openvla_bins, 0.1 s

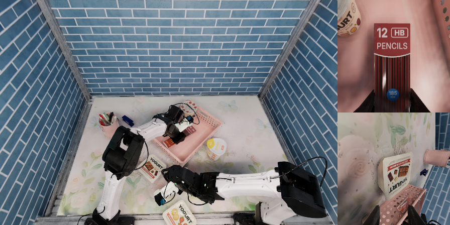R -11 268 778, -58 4 82, -49 -81 -31, 37. L 60 128 968, 38 35 85, 55 65 -52, 45. Camera 874, 1 -64 -77

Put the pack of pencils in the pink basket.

128 128 128 128 128 128 102 128 129 128 127 128 128 92
